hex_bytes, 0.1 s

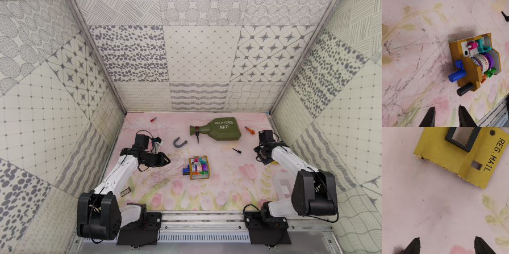R 421 797 440, 32 88 34, 43 19 -88, 56. L -128 752 378, 60 76 26, 80 -57 -18, 26. Camera 882, 0 77 63, 100 0 0

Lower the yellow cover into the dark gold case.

8598008547C88978A96467EF7F180D8127EE7E6B9F
